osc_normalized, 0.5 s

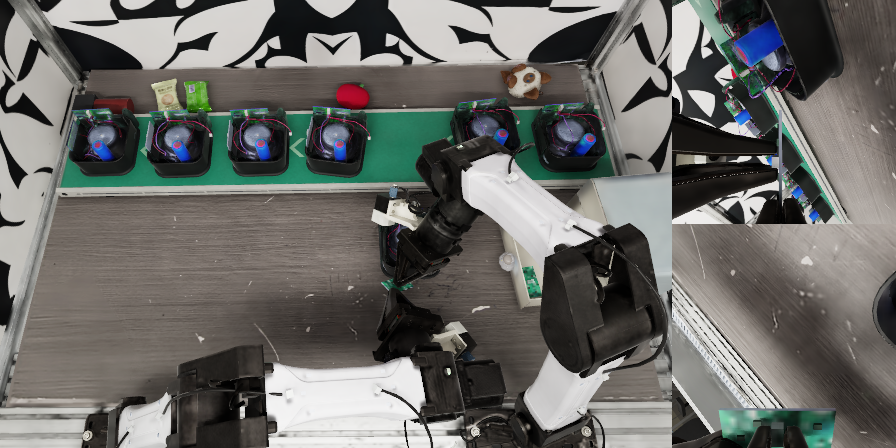R 228 -111 113, -42 47 -78, 40 -67 -62, 5. L 194 -96 123, 87 13 -47, -47 42 -77, 1. Camera -17 -20 881, 41 2 -91, -1 -100 -2

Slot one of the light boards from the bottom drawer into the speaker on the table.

[0.000, 0.006, 0.001, -0.001, -0.002, 0.008, 0.60, 0.002, 0.000, 0.000, 0.004, -0.001, -0.001, 1.00]
